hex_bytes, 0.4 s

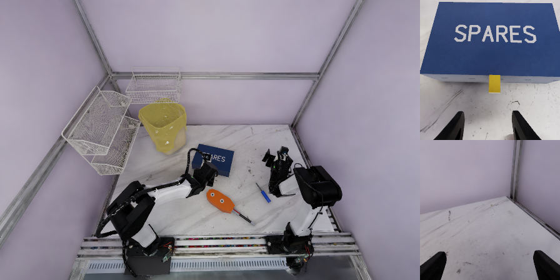R 387 788 557, 31 15 94, 95 4 -32, 93. L -6 810 442, 16 72 67, 97 1 -24, 46. Camera 901, 1 77 64, 100 -2 0

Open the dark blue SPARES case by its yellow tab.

8008008008008008000008017FE7F8800800800849
